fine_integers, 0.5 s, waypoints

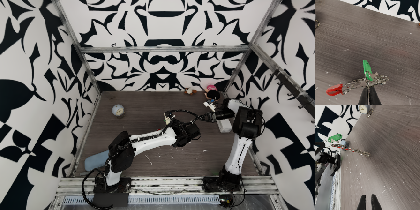R 368 -238 130, 0 94 -34, 61 -27 -75, 9. L 281 -9 195, 77 21 -60, 32 -94 8, 1. Camera -116 62 885, 62 -1 -78, -1 -100 1
36766,-23799,13026,-18355,-6245,-4394,881,28148,-933,19473,-26946,-5025,-13730,105

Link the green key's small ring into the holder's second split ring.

36743,-23799,13017,-18325,-6287,-4339,876,27907,-2793,14343,-27385,-5164,-11096,0
